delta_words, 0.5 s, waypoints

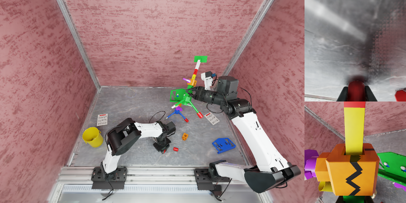R 211 467 455, -64 39 66, 71 62 33, 20. L 100 845 259, 21 94 -27, 81 -1 59, 22. Camera 863, 2 78 63, 100 -3 0

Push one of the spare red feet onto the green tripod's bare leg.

R tipaway 0 close 19 L up 1 tipaway 0 close 8
